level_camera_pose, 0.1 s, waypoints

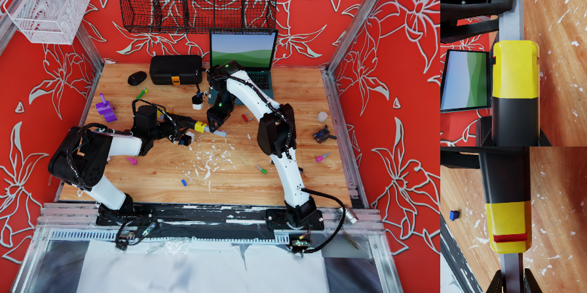R -20 758 468, -32 89 -33, 43 45 79, 20. L -122 778 507, 76 38 53, -14 89 -44, 33. Camera 869, 1 89 46, 100 -1 0
R495689367468589467543545579020 L469695377576538553486589456033

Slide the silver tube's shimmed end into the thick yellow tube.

R491691369465588467542546578016 L469695376575539553486588455021
